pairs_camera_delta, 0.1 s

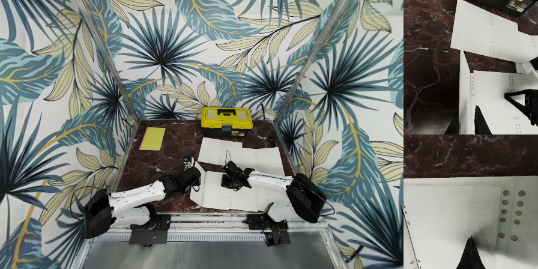R 136 299 901, -31 43 85, 94 30 19, 0. L -29 221 826, 35 -4 94, 93 -12 -35, 17. Camera 906, 1 -63 -78

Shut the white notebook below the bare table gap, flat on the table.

R: position x=+16 y=+25 z=+1 rotation rx=-4.3 ry=+3.0 rz=-2.5 grip=+1 | L: position x=+0 y=-1 z=-1 rotation rx=+0.0 ry=+0.4 rz=-0.4 grip=-17
